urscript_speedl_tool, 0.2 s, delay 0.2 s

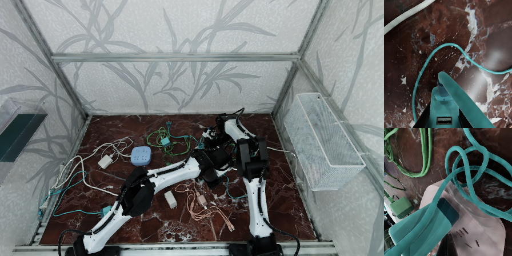R 64 860 544, -57 80 -17, 78 60 17, 0. L 99 861 407, 25 95 17, 49 3 -87, 26. Camera 902, 0 77 64, 100 0 0

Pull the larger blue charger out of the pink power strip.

speedl(in_tool([0.004, -0.012, -0.021, 0.00, 0.00, 0.00]), a=5) # right
rq_move(255) # right
speedl(in_tool([-0.006, 0.004, 0.012, -0.02, -0.03, 0.01]), a=5) # left
rq_move(117) # left
